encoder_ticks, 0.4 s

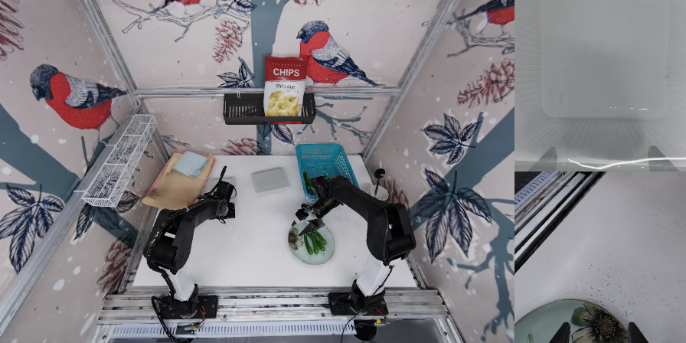R joints 16 105 76 -75 -47 -109, 238 -105 126, -37 67 -64, 88 48 0, 39. L joints -18 103 60 -27 -10 -20, 368 213 25, 37 7 -93, 7 -100 -4, 69. Camera -107 60 898, 64 -1 -77, -2 -100 0
2235,3242,2913,1193,1512,813,39,1843,3215,2725,1744,1934,1815,69

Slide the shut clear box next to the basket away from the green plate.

2235,3242,2913,1193,1512,813,40,1909,3329,2883,1754,2017,1970,70
